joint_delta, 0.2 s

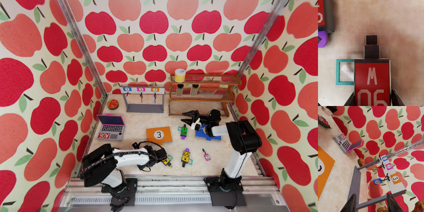R joints 9 108 43 73 -73 -55, 350 -84 198, 14 99 4, 42 -10 90, 43. L joints -63 83 37 -53 -27 -105, 141 187 30, 34 32 -88, 64 -77 -3, 44. Camera -131 77 889, 64 0 -77, -1 -100 0

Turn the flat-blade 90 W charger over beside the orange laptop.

R500500500500500500501 L498496494520483494456
